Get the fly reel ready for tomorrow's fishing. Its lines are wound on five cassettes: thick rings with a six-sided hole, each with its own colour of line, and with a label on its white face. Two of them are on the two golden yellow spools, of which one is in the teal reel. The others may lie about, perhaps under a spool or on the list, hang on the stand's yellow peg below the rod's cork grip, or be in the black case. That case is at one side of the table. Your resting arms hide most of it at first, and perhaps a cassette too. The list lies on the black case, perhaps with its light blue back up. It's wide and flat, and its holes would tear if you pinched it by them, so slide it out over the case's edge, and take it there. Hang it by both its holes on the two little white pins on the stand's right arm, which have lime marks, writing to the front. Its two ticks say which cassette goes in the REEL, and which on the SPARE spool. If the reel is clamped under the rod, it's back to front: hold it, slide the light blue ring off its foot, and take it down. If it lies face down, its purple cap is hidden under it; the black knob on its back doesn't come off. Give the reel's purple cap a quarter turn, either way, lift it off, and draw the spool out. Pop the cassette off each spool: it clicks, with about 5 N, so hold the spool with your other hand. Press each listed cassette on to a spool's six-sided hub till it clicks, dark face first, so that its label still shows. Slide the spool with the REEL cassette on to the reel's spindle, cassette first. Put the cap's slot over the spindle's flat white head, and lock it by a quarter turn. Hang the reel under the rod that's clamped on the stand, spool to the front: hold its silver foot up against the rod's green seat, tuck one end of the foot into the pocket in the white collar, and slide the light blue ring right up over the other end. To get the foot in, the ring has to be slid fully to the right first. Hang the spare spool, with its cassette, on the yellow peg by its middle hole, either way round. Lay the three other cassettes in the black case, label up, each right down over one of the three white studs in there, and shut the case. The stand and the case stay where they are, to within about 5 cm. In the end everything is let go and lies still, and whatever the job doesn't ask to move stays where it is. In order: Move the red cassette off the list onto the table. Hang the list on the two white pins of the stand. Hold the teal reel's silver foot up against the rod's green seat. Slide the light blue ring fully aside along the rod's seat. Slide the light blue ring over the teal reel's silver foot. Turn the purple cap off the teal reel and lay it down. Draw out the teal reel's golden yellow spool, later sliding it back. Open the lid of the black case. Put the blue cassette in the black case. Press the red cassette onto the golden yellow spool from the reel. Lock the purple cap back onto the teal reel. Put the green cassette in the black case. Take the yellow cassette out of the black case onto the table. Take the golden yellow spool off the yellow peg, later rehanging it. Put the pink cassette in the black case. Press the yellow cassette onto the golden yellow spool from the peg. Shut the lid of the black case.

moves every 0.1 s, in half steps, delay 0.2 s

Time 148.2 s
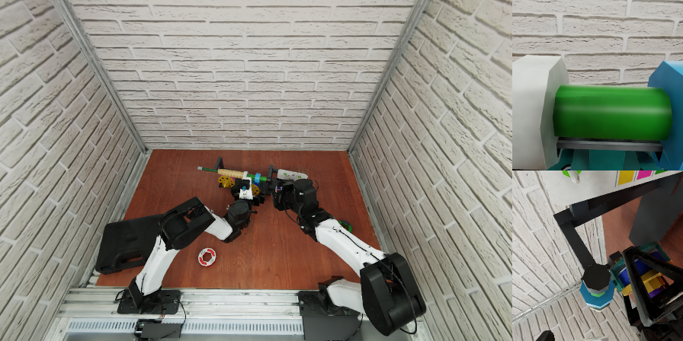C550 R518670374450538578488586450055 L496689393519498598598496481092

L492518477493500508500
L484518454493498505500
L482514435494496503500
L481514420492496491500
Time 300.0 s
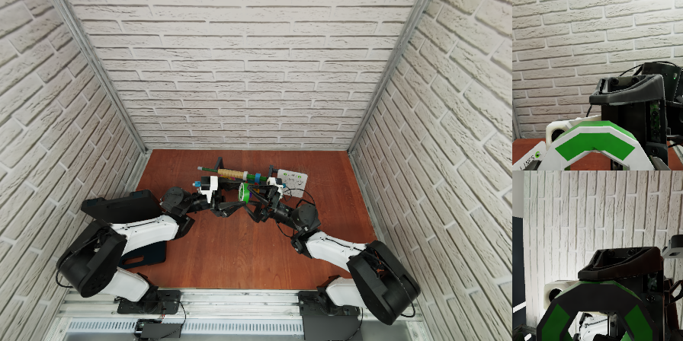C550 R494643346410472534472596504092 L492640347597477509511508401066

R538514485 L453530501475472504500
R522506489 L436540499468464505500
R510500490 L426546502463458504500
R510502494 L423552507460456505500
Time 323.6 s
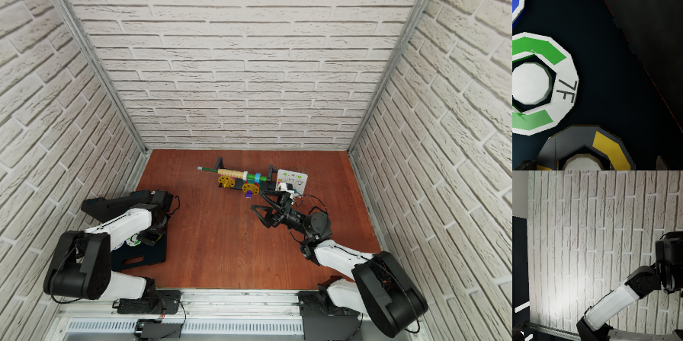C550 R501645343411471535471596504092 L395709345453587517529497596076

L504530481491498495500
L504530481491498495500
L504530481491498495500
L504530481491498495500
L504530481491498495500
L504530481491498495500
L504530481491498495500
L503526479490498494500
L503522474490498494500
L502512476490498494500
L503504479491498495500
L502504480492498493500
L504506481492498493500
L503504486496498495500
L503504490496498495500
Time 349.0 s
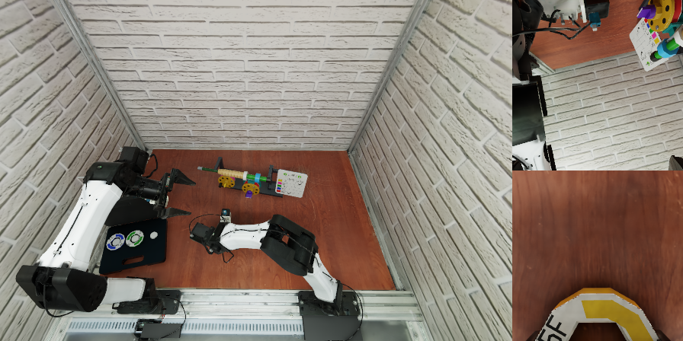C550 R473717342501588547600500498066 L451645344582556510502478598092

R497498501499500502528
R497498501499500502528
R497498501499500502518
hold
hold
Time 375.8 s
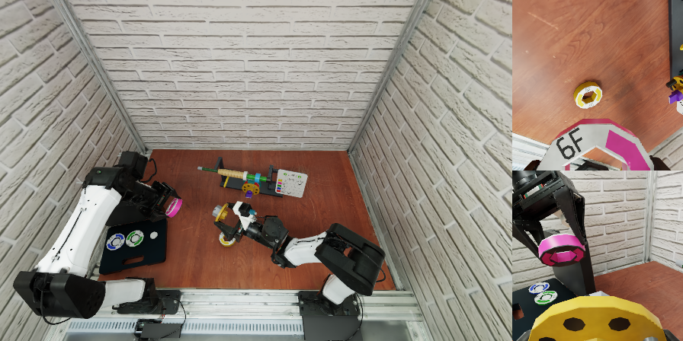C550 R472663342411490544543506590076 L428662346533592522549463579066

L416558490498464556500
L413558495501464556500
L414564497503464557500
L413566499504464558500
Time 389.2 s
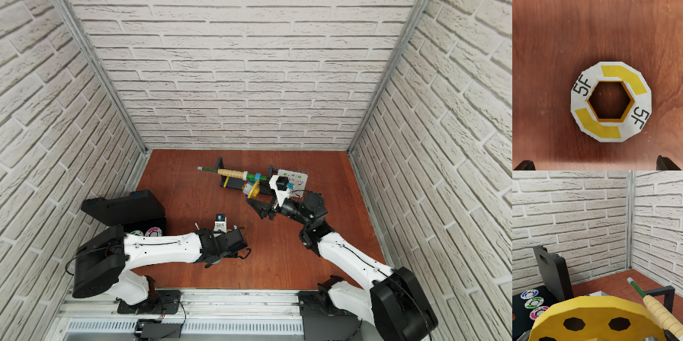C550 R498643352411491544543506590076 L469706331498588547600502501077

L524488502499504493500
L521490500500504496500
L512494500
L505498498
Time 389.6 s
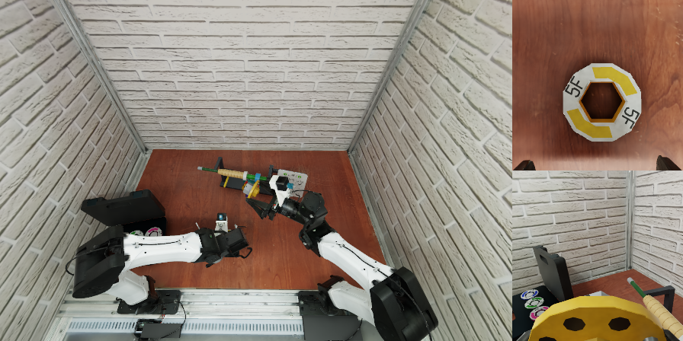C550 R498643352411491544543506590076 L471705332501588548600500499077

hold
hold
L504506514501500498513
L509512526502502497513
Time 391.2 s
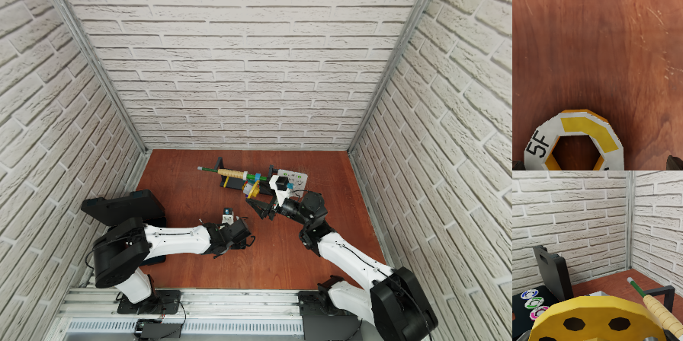C550 R498643352411491544543506590076 L475713341504587549600497497089

L477530503497496505500
L478530502497496505500
L477528501497494505500
L478528499495494504500
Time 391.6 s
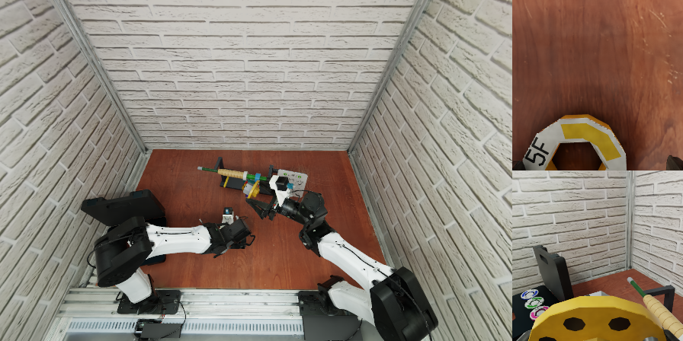C550 R498643352411491544543506590076 L475713342504587550600498496089

L479528497495494504500
L477528496495494504500
L479528497495494504500
L477528496495494504500
L477528496494496503500
L477528496494496503500
L477528496494494503500
L478528494494494503500
L479528493493496505500
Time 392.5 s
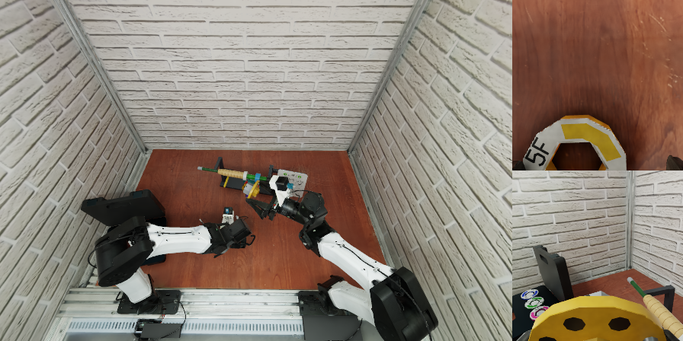C550 R498643352411491544543506590076 L475713343504586550600498497089

L479528493493496505500
L475524491492496507500
L472520489492496507500
L473512491492496507500
L474502492493496505500
L474502492493496505500
L477504492493496505500
L479502493494496503500
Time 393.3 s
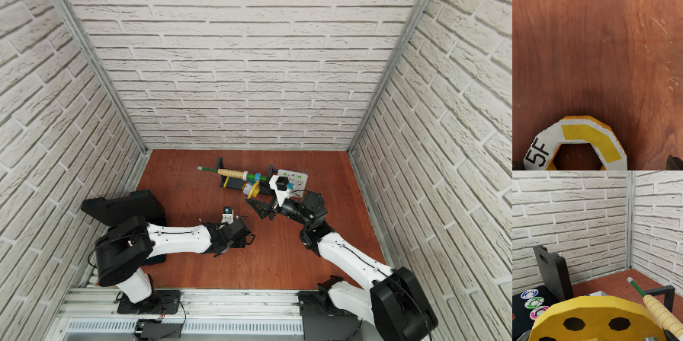C550 R498643352411491544543506590076 L475713343503586550600498497089

L482502492494498503500
L482502492495498502500
L484502491495498502500
L487500490
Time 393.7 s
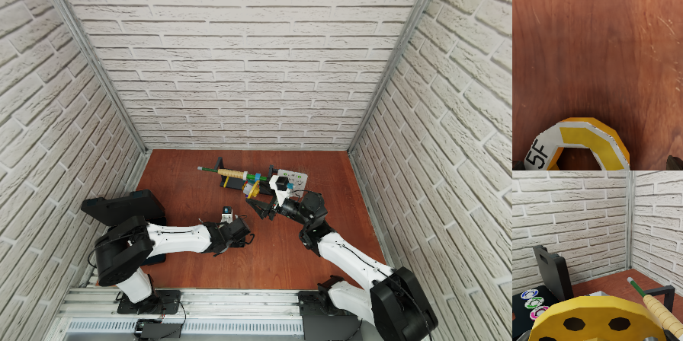C550 R498643352411491544543506590076 L473713343502587549600499498089

L489500491
L492500493
L500492504
L508486511506498497500
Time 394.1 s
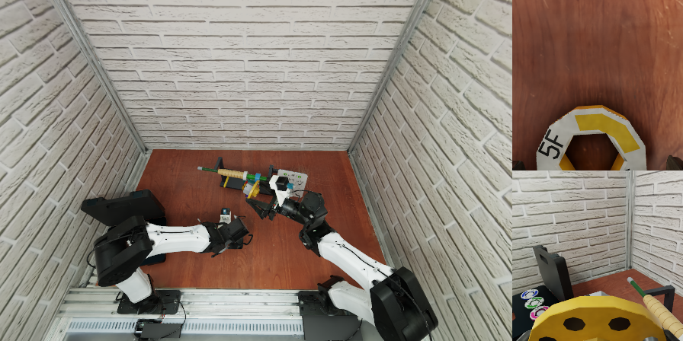C550 R498643352411491544543506590076 L471715340499589545600502498089

L508486511506498497500
L508490509506498497500
L507492508505498498500
L507492508
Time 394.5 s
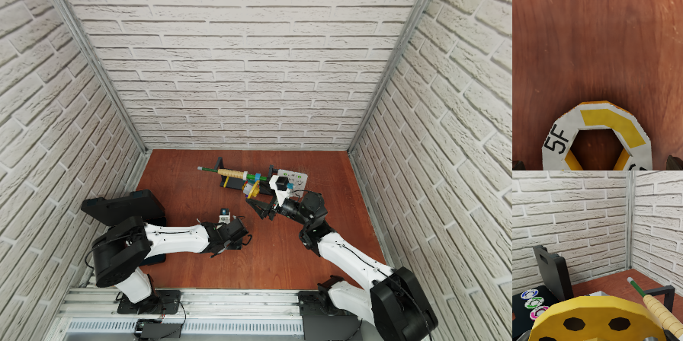C550 R498643352411491544543506590076 L471714341500589546600501498089

L507492508
L508492507
L508494507
L507496504
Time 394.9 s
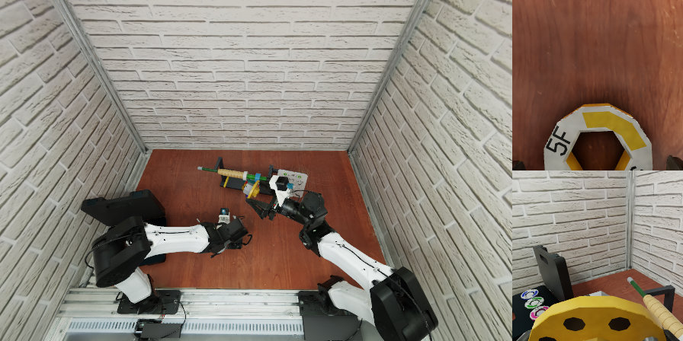C550 R498643352411491544543506590076 L471714341500588547600501499089

hold
hold
hold
hold
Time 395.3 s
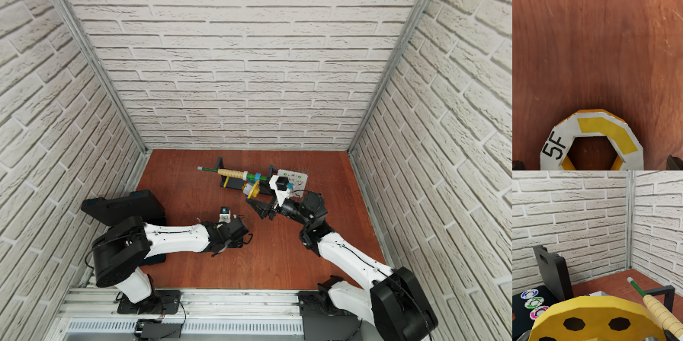C550 R498643352411491544543506590076 L472713342501588548600500499089

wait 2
L498506499
L497508501
L498514503
L495520504
L493524505
L489530503
L486532501495502504500
L484530496494502506500
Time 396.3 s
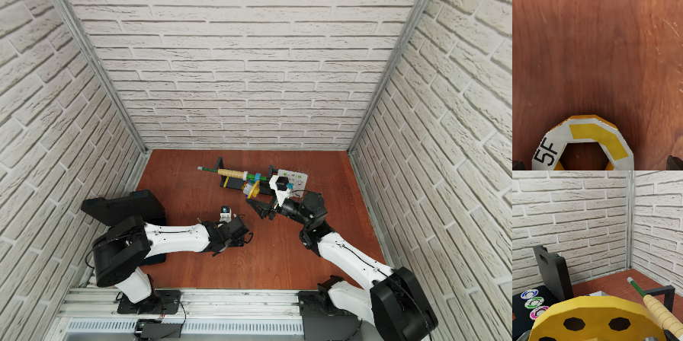C550 R498643352411491544543506590076 L473713344503587550600497500089

L483528493494502506500
L484528491493504508500
L483528490493504508500
L481528489493504508500
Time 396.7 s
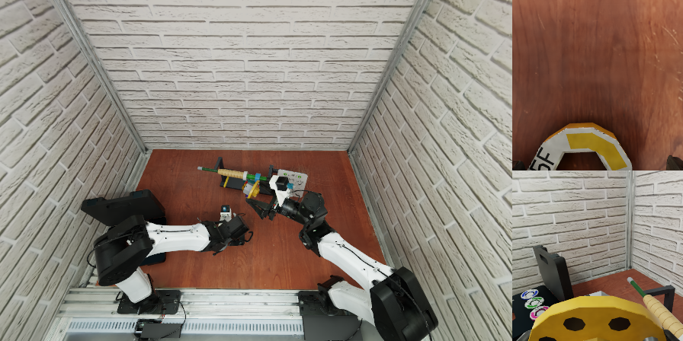C550 R498643352411491544543506590076 L473713345503586550600496500089

L484524488493502508500
L492514493495502504500
L500504496
hold
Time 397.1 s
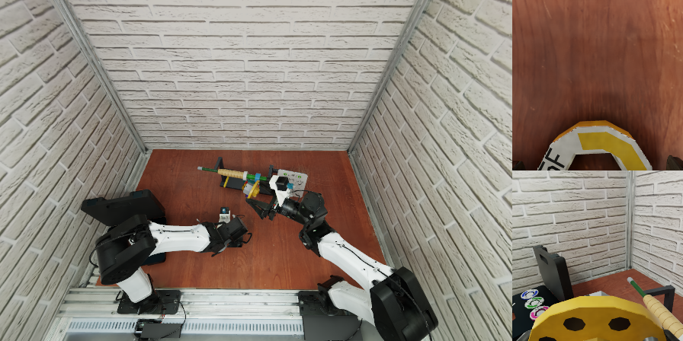C550 R498643352411491544543506590076 L471717344500587548600500499089

hold
L500500500500500500494
L500500500500500500494
L500498500500500500488
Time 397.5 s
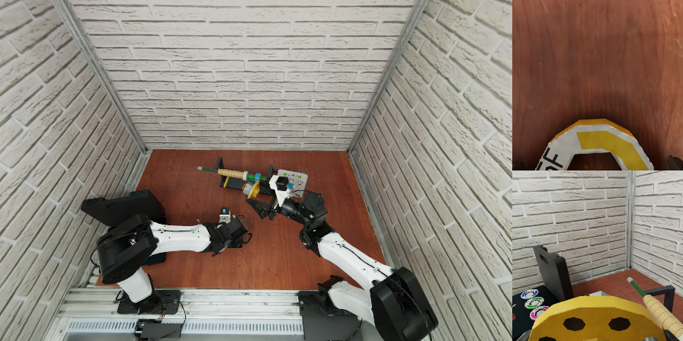C550 R498643352411491544543506590076 L471717343501588548600500499088

L500500500500500500488
L500500500500500500488
L500498500500500500488
L500498500500500500488
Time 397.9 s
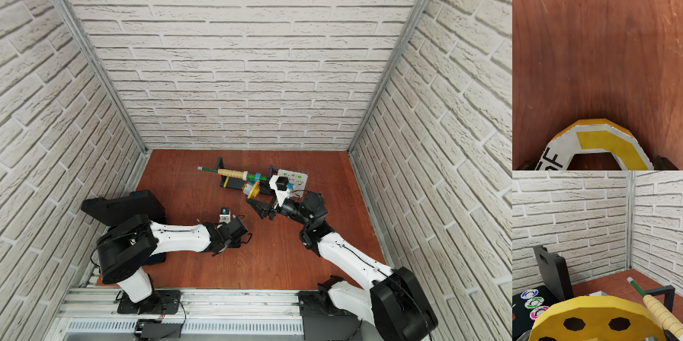C550 R498643352411491544543506590076 L471717343501588548600500499071

L500500500500500500488
L500500500500500500494
L500500500500500500494
L500500500500500500494
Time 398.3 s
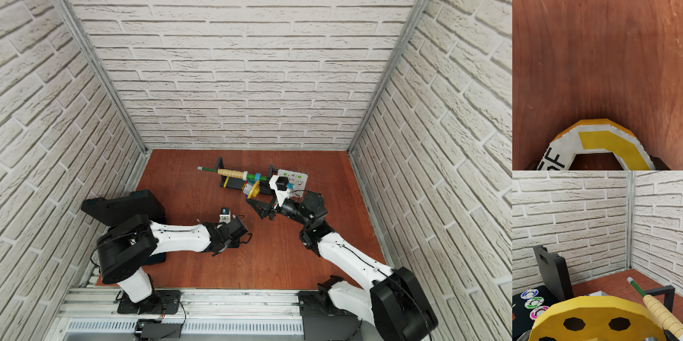C550 R498643352411491544543506590076 L471717343501588548600500499066

L500500500500500500504
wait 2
L500492500
L500486500
L500466500
L500444500
L501416503499500493500
L507392508503500483500
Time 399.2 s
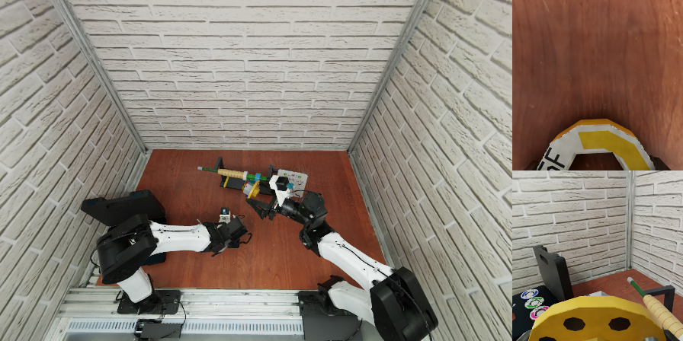C550 R498643352411491544543506590076 L470716342499589546600502498066

L508408509503500483500
L504412509500502475500
L501416507495504468500
L498410508492504457500
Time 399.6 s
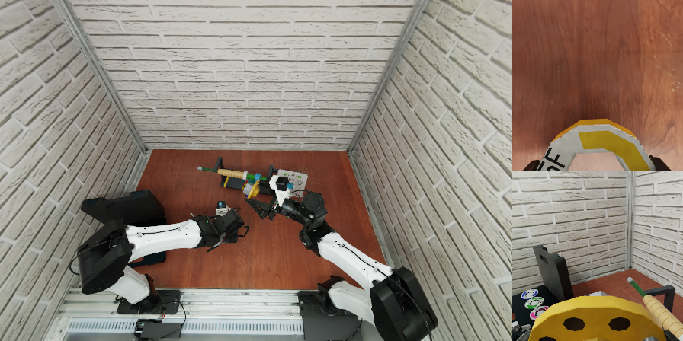C550 R498643352411491544543506590076 L471703343506588547600494499066

L502402508495506449500
L509406505494510446500
L512412500493512448500
L513416498491514447500
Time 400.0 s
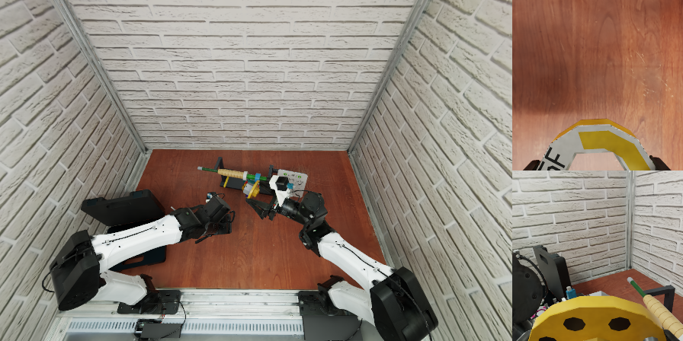C550 R498643352411491544543506590076 L468690346524586544596473501066

L514414496492514445500
L514406499493514443500
L517400498496514442500
L519394499498516442500
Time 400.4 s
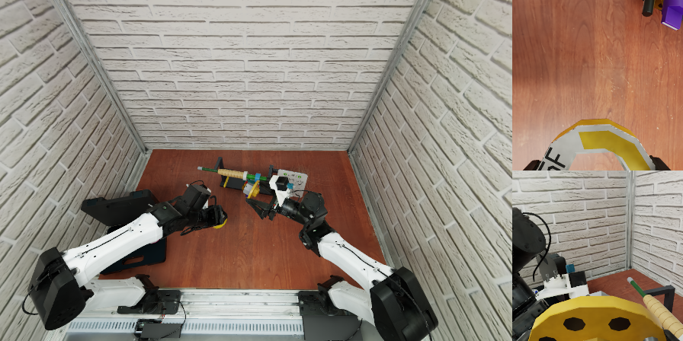C550 R498643352411491544543506590076 L465681347544581539587451503066

L522386501500516438500
L521378503501516436500
L520376502503516437500
L520372502504514436500
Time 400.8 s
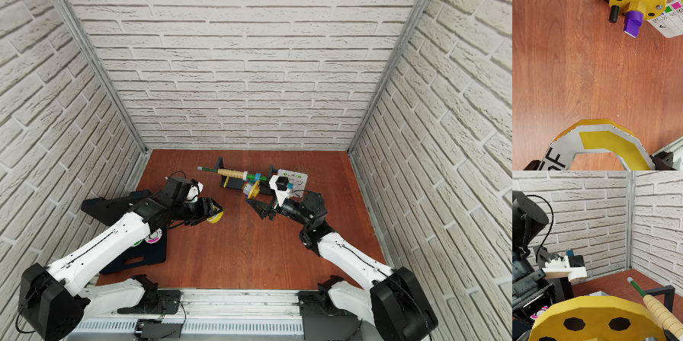C550 R498643352411491544543506590076 L464672348563570533573432506066

L520370502504514436500
R484506496501494503500 L518366501505514434500
R466514490502488505500 L517360503505514434500
R446524486502480508500 L516382500511512449500
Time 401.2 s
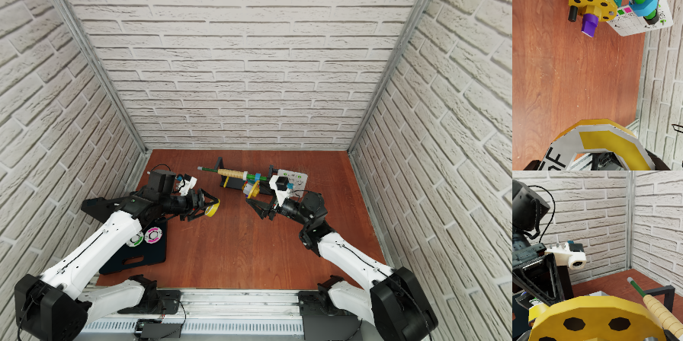C550 R498643351410490543543506590076 L464662349579554529554416510066

R438532483502478508500 L518406496513512464500
R444524482503480511500 L517426494515510477500
R465506485506486510500 L512438495516508484500
R475498488508490511500 L509444496517506487500
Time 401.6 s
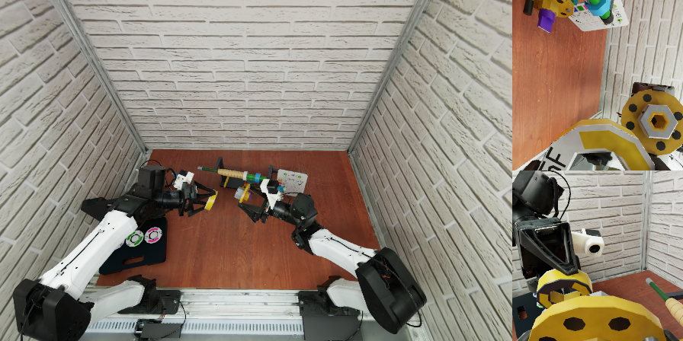C550 R489649349407489534534507594076 L465654350587541527539409511066

R476498489506490510500 L508446498516506488500
R474506490503490506500 L507452499515506490500
R474510492502490505500 L506466501511504492500
R478504494502492505500 L502486501506502497500
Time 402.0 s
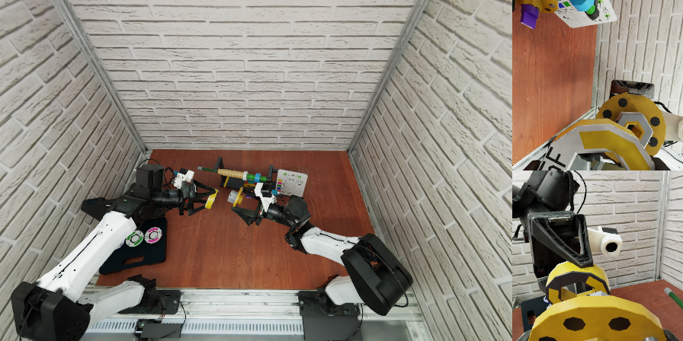C550 R484650347405484528528505596076 L466649349590536527535407507066

R480502495502492505500
R480502495502492505500 L500504500
R480500498502492505500 L499506502
R482498499503494504500 L499506502
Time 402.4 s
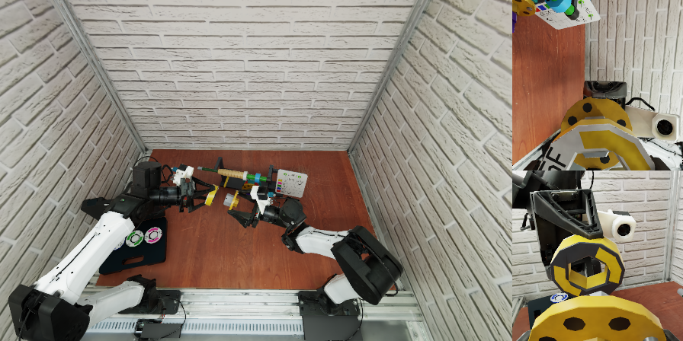C550 R481651346405482525524505597076 L466646349591533527533406503066

R486494501503496504500 L499506502
R490488501 L499506502
R491490504 L499506502
R493492505 L497506501
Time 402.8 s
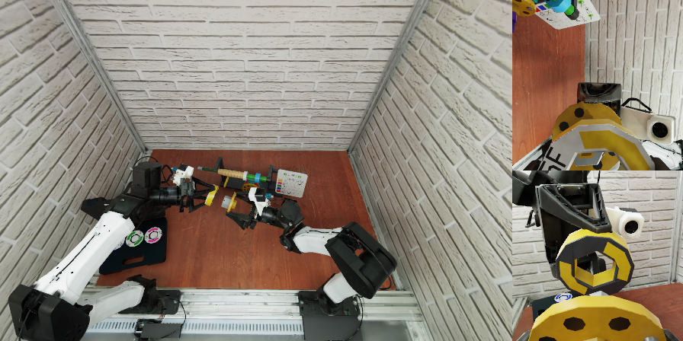C550 R480652345404481523522505597076 L466646349591533527533406503066

R492494507 L499506502
R493496508 L499506502
R494496506 L500506500
L500506500
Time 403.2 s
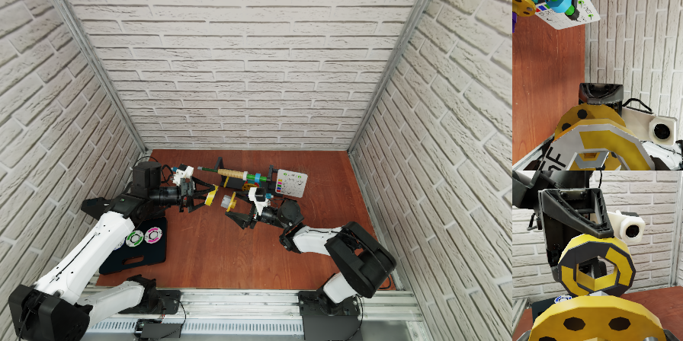C550 R480651346405480523522504597076 L466646349591533527533406503066

L500506500
L500504500
L500504500
L500504500
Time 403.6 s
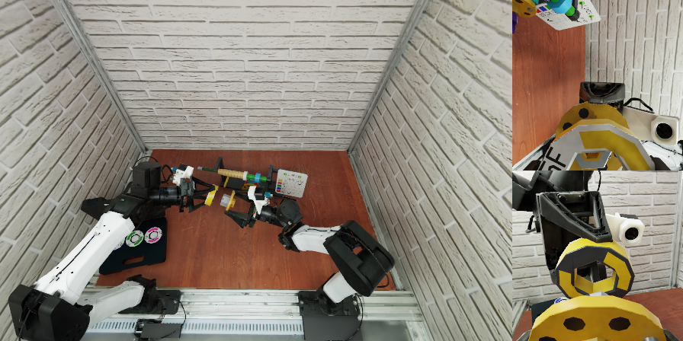C550 R479651346405480522522505597076 L466646349590533527533406503066

L501504498
L501504498
L501504498
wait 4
L504506500498500499500
L507508499497498496500
L513508501497498496500
L517502503499496493500
L520492502500498491500
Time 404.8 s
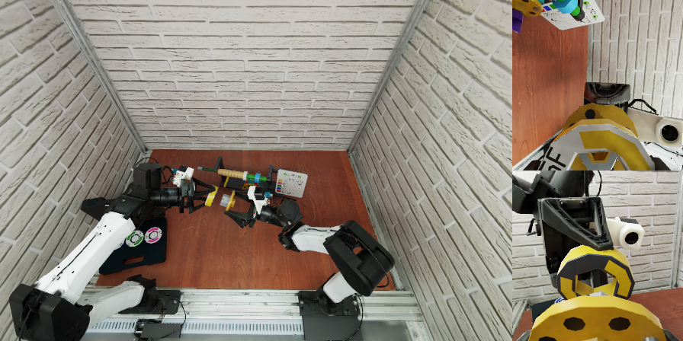C550 R479651346405480522522505598075 L466649349590534527534406506066

L519490504502496492500
L517486503504498493500
L514484503506498494500
L508484502505498496500
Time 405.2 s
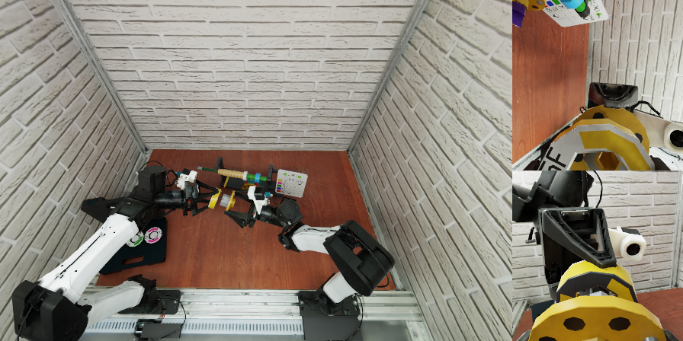C550 R479651346405480522522505598075 L469651349590533527532406508066

L505484503505498496500
L503486502
L503486502
L504486500
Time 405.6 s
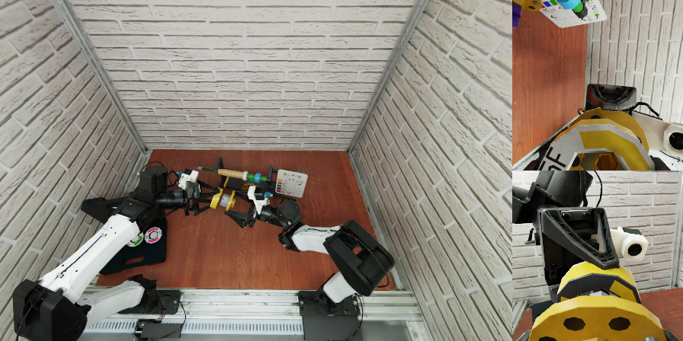C550 R479651346405480522522505598075 L469651349590533527532406507066

L503488499
L501490498
L500494500
hold
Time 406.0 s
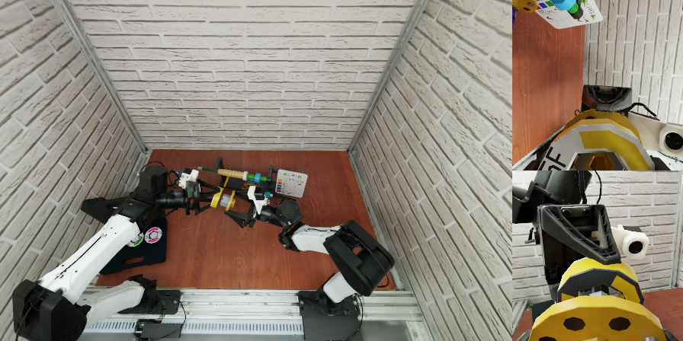C550 R479651346405480522522505598075 L470649349591531528531405506066

hold
hold
L503502499
L505502498
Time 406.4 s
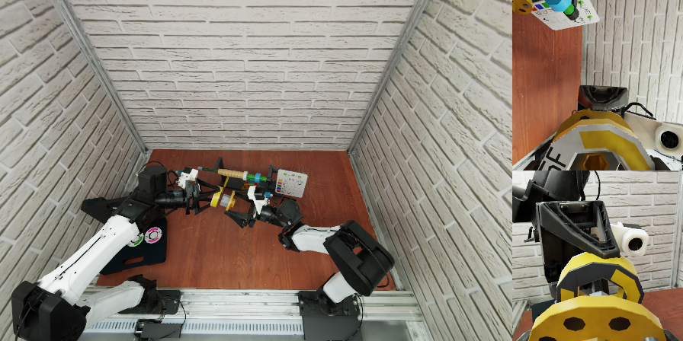C550 R479651346405480522522505598075 L470649349591530528530405506066

L508504498
L510504499
L512504500
L512502500
R498500499 L514504499
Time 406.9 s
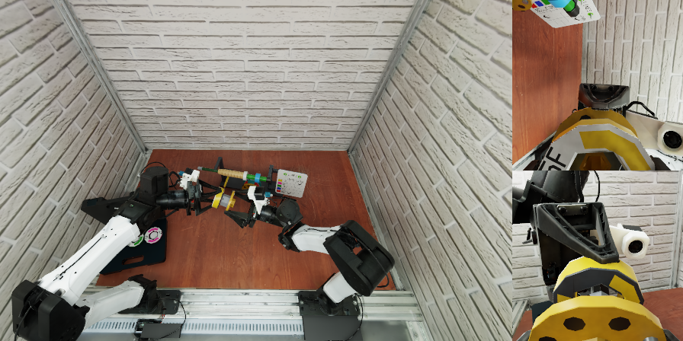C550 R479651346405480522522505598075 L471649349591531528530405506066

L516506495498500499500
R497496496502498501500 L522504489497504498500
R495494493 L529506482497510498500
R492490491503496502500 L534508473495514497500
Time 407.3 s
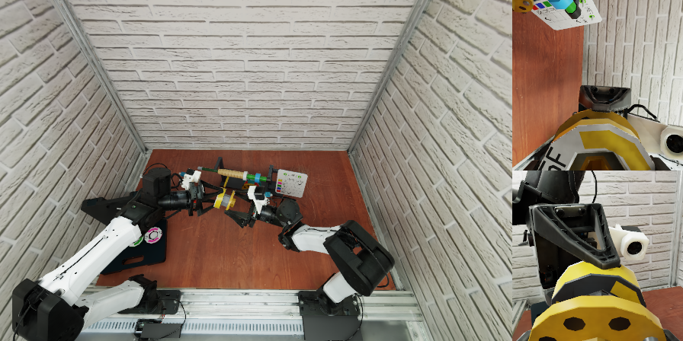C550 R479651347405481523523505597075 L472650349590531530531405506066

R492488491503496504500 L534508473495516497500
R494488494 L529510473493516496500
R493486496503498504500 L527512472490518497500
R494486494 L528512470490518497500
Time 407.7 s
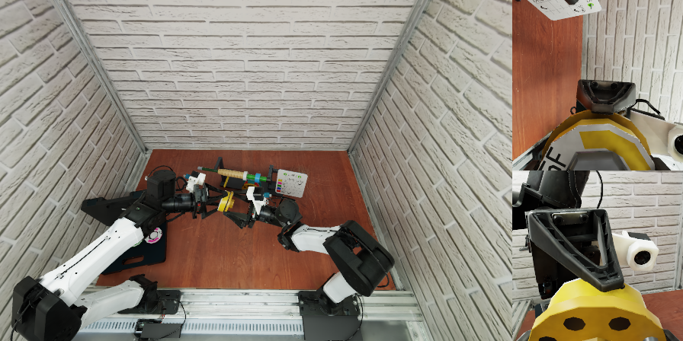C550 R478651345404480521520504598076 L476651347591531527530405506066

R492486493504496505500 L528512467490520497500
R492486493505496503500 L526512466490522497500
R492484493504496505500 L527512465490522497500
R494486494503498502500 L522508473493518496500
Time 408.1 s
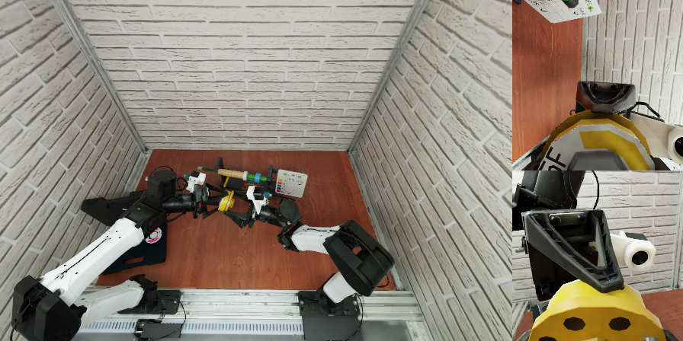C550 R478651346404480522521505598076 L476651347591531528530405506066

R497490496 L518506480495514497500
R497492496 L517506482495512497500
R499494497 L514504487497510498500
R501496498502498501500 L511502492497508498500
R503498499 L508500498498506499500
R503500502500500500500 L503498502500502500500
R503502502 L503498504
R503500502 L503498504
R504500500 L503498504
L503498502
L503498502
L503498504
L503498502
L503496502
L502496501
L502494501
L501494498
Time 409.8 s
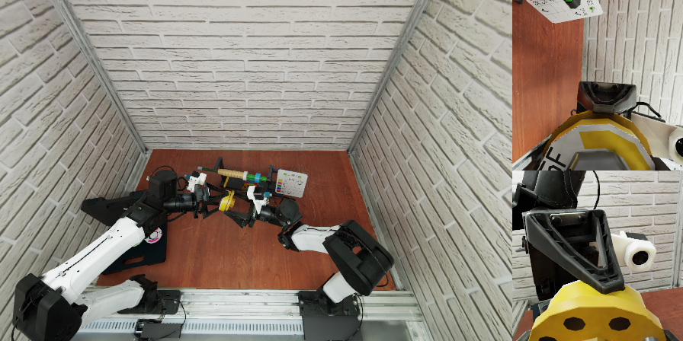C550 R479651346404480522521505598076 L476651347591531527531405507066

L501494498
L501496498
hold
hold
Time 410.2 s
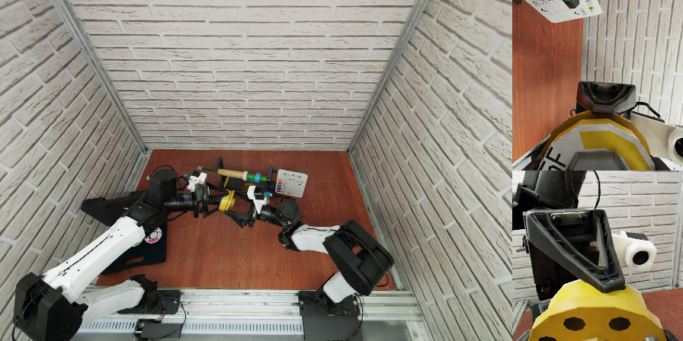C550 R479651346404480522521505598076 L477651348591531527531405507066

hold
L500498500501500498528
L500498500501500498528
L500500500501498498518
hold
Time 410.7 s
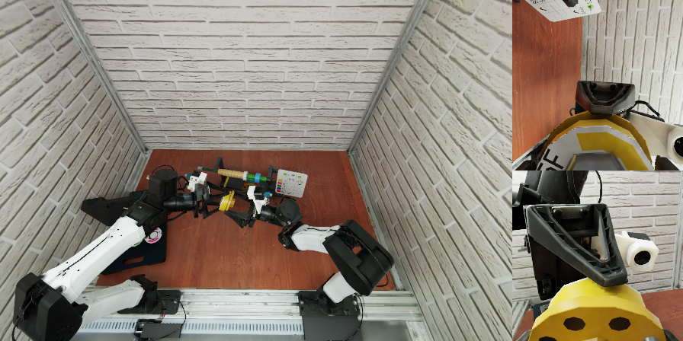C550 R479651346404480521520505598076 L477651347592531526530405506092

L498502503
L496504503
L497508498497498501500
L497510496
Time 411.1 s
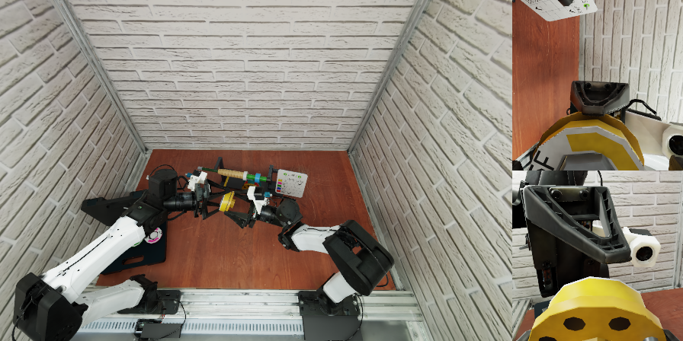C550 R479651346404480521520505598076 L477650347592530526529405505092

L485510494495502504500
L474510492495504504500
R500500504499504502500 L452512491493506508500
R501502507497504501500 L433512492493506512500
R495510520489510499500 L419510493493504521500
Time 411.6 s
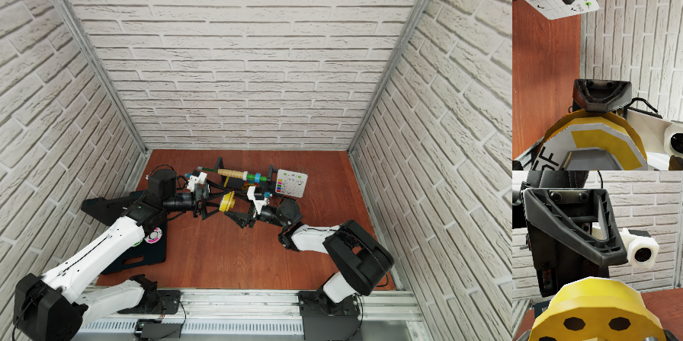C550 R479651346404480521520505598076 L474651347592531525531405506092

R489516533480514498500 L414510490492504530500
R486518533479514497500 L433514485490506529500
R476528551468520496500 L432528489488506537500
R467534566462526495500 L426538493484504544500
